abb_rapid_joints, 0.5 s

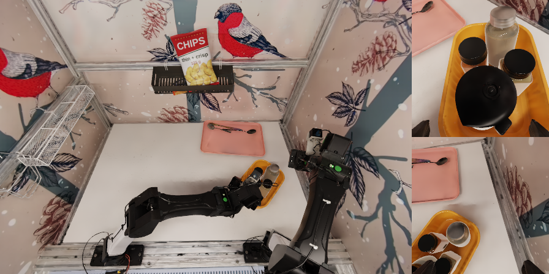R joints -31 63 77 -62 -12 -14, 262 -424 290, 66 -16 -73, -23 -97 0, 74. L joints -75 126 100 -17 -29 -19, 224 -241 129, 63 -50 -59, -66 -75 -7, 86. Camera -124 -55 883, 65 0 -76, -2 -100 -1
T_ROB_R: MoveAbsJ [-30.9,62.7,76.7,-61.7,-11.9,-14.4], vmax, fine, tool0;
T_ROB_R: g_MoveTo 74.0;
T_ROB_L: MoveAbsJ [-75.2,125.6,99.7,-16.6,-28.7,-19.3], vmax, fine, tool0;
T_ROB_L: g_MoveTo 86.3;

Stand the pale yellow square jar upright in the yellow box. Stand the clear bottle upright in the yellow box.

T_ROB_R: g_MoveTo 75.0;
T_ROB_L: MoveAbsJ [-71.2,100.9,84.3,-23.3,-17.9,-13.5], vmax, fine, tool0;
T_ROB_L: g_MoveTo 87.6;
